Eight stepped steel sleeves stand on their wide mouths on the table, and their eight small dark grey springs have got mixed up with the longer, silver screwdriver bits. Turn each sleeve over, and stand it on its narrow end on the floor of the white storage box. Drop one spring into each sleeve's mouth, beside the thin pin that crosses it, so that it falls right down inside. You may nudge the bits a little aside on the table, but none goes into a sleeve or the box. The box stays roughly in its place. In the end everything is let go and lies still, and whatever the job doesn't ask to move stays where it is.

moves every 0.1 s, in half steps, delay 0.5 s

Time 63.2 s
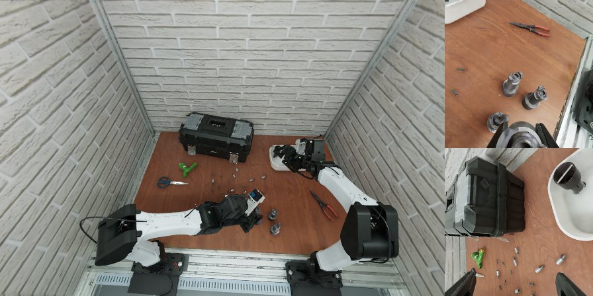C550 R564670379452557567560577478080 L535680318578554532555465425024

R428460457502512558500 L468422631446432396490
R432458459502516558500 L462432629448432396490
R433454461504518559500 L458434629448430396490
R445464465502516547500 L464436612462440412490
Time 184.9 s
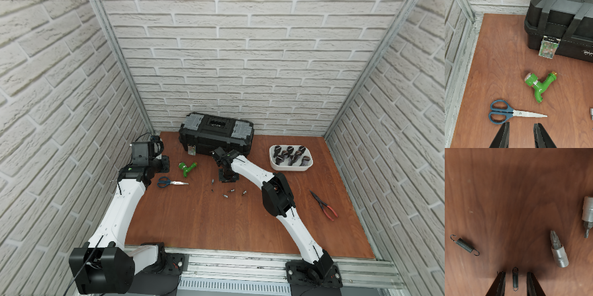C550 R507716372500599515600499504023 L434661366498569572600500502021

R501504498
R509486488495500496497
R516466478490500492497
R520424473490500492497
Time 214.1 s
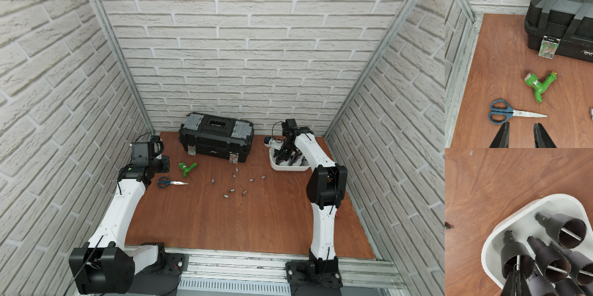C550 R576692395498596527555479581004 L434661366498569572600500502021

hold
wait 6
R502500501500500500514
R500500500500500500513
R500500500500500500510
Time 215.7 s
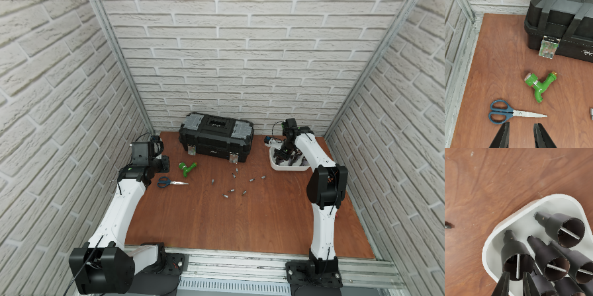C550 R576691395498596527555478581016 L434661366498569572600500502021

R507462505500518506540
R521494518506546519540
R533510531516570531525
R549516524521586537517
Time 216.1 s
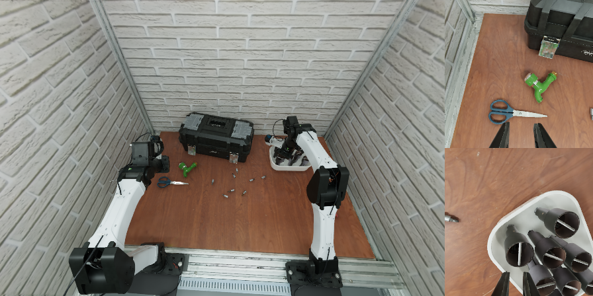C550 R576681394498596528555478580016 L434661366498569572600500502021

R563492519526594539500
R566468524535598538500
R565464526537598539500
R561476520533596537500
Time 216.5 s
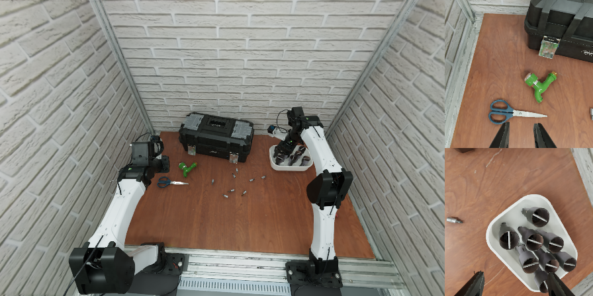C550 R576676394497595531566479572076 L434661366498569572600500502021

R562488518530592536500
R549496511521566525500
R540498506512542513500
R526494509511522506500
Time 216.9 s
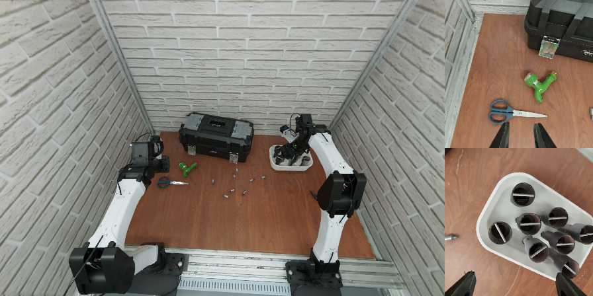C550 R586676392498592540593487533080 L434661366498569572600500502021

R521494514508514501500
R518494515508510501500
R517494517507508498500
R515494516507508498500
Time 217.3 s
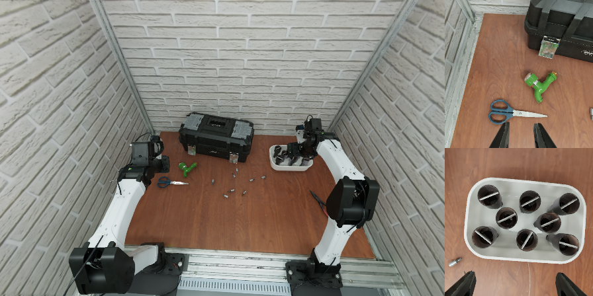C550 R592677390501589546600500499080 L434661366498569572600500502021

R518494515507508498500
R516494514507506498500
R511496510504504499500
R506500506
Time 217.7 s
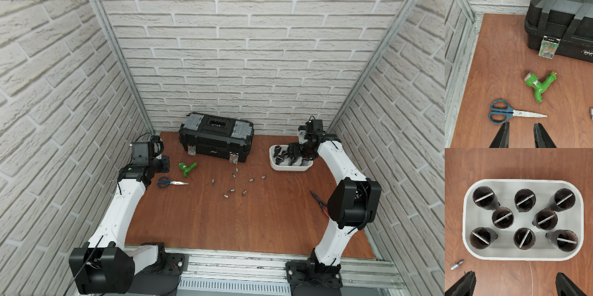C550 R593677390501588547600501497080 L434661366498569572600500502021

hold
hold
hold
hold
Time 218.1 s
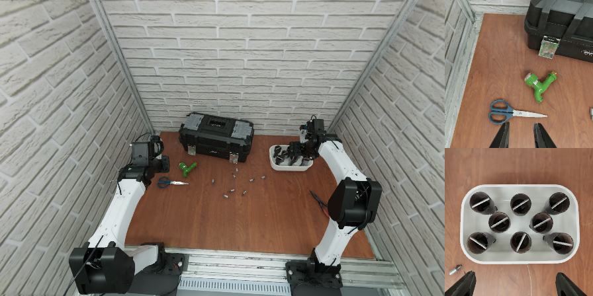C550 R594676391503587549600500494080 L434661366498569572600500502021

hold
hold
hold
hold
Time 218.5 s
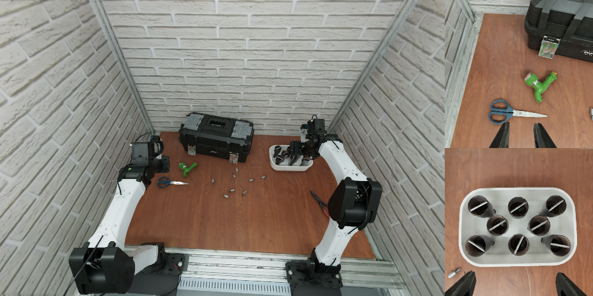C550 R595675392503587550600500494080 L434661366498569572600500502021

hold
hold
hold
hold
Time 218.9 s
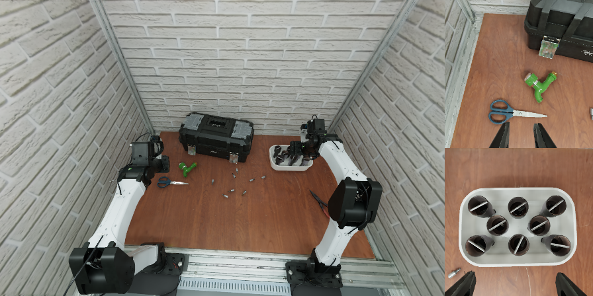C550 R595675392503587550600500494080 L434661366498569572600500502021

hold
hold
hold
hold
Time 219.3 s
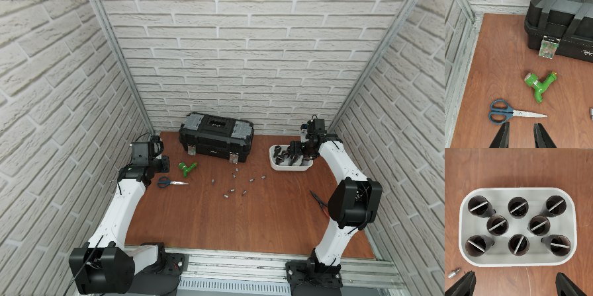C550 R595675392503587550600500494080 L434661366498569572600500502021

done
